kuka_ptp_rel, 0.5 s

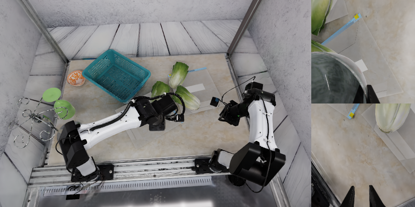R joints -24 72 61 -79 -20 -85, 201 -336 164, 16 29 -94, 87 -49 0, 23. L joints -63 100 87 -59 -7 33, 197 -38 166, 25 -22 -94, -96 4 -26, 4. Camera -96 2 912, 46 -3 -89, -6 -100 0

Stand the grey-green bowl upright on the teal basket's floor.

R: GRIP(23.7)
L: PTP_REL {A1 8.46, A2 -0.71, A3 0.83, A4 -0.12, A5 0.85, A6 3.50}
L: GRIP(0.0)
